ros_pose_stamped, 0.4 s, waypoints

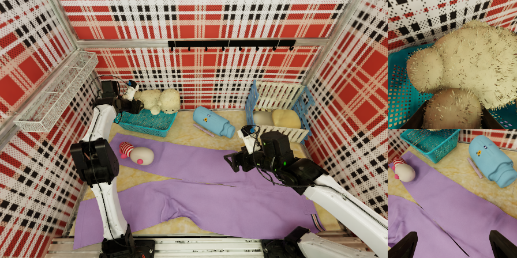R 293 -109 232, 60 52 -61, 51 -83 -20, 89. L 607 343 207, 73 -30 -62, -40 -92 -3, 50. Camera -50 55 797, 64 0 -77, -1 -100 0
right_pose: {position: {x: 0.2925, y: -0.1094, z: 0.2318}, orientation: {x: -0.874, y: -0.202, z: -0.392, w: 0.205}}
right_gripper: {position: 0.0888}
left_pose: {position: {x: 0.6070, y: 0.3426, z: 0.2068}, orientation: {x: 0.878, y: -0.191, z: 0.431, w: 0.078}}
left_gripper: {position: 0.0498}

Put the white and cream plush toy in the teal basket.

right_pose: {position: {x: 0.2925, y: -0.1096, z: 0.2312}, orientation: {x: -0.874, y: -0.201, z: -0.392, w: 0.204}}
right_gripper: {position: 0.0890}
left_pose: {position: {x: 0.6280, y: 0.3999, z: 0.1830}, orientation: {x: 0.885, y: -0.152, z: 0.433, w: 0.075}}
left_gripper: {position: 0.0072}
